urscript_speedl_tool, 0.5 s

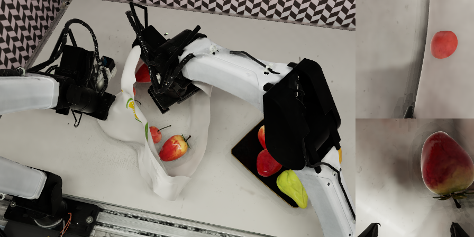R -11 628 465, 2 94 33, 83 -20 51, 68. L -199 666 467, 20 87 45, 91 0 -40, 2. Camera 690, -1 84 54, 100 1 0

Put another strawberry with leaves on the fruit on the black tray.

speedl(in_tool([0.061, 0.026, -0.016, 0.00, 0.03, -0.03]), a=5) # right
rq_move(67) # right
speedl(in_tool([0.000, 0.000, 0.000, 0.00, 0.00, 0.00]), a=5) # left
rq_move(255) # left
